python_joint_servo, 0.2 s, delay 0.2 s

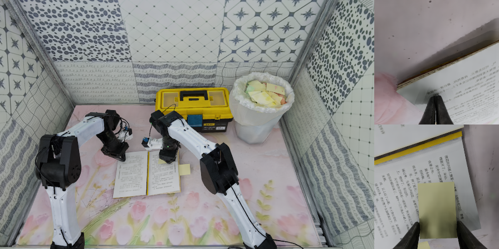R joints 38 142 133 -77 -1 -40, 384 9 55, 3 5 -100, 98 -20 2, 49. L joints -8 124 95 -65 12 14, 389 223 26, -12 -20 -97, -34 -91 23, 0. Camera -111 -64 884, 63 0 -78, 0 -100 0
right.servo_j([0.662, 2.473, 2.313, -1.353, -0.014, -0.701])
right.gripper.move(0.049)
left.servo_j([-0.133, 2.166, 1.658, -1.130, 0.204, 0.250])
left.gripper.move(0.000)

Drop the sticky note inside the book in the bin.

right.servo_j([0.575, 2.180, 2.102, -1.186, -0.041, -0.694])
right.gripper.move(0.038)
left.servo_j([-0.143, 2.196, 1.650, -1.117, 0.203, 0.248])
